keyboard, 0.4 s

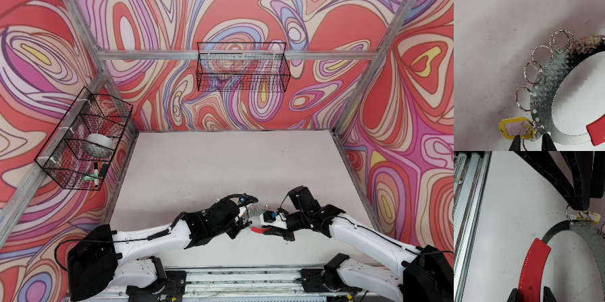R 140 780 266, -77 64 -3, -3 1 100, 18. L 47 765 310, 54 69 48, 66 0 -75, 17. Camera 880, 0 77 63, 100 0 0

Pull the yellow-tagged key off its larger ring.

R> x18 L> x1
